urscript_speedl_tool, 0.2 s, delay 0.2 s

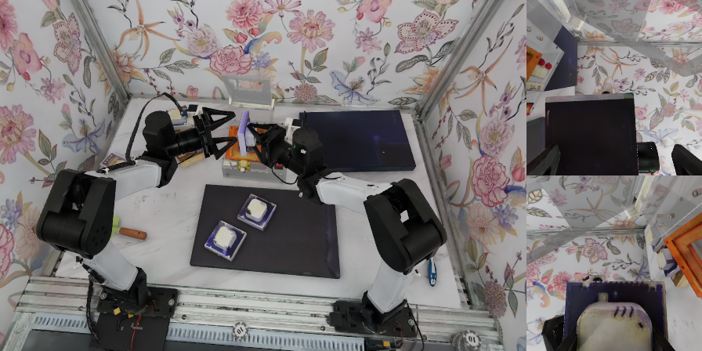R -24 639 553, -75 9 66, 5 100 -8, 51. L -82 617 555, 92 1 39, 0 -100 2, 94. Camera 865, 0 83 55, 100 -1 0

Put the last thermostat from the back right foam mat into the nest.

speedl(in_tool([0.000, -0.004, 0.002, 0.00, 0.00, 0.00]), a=5) # right
rq_move(161) # right
speedl(in_tool([0.002, 0.002, 0.003, -0.01, 0.03, 0.01]), a=5) # left
rq_move(1) # left
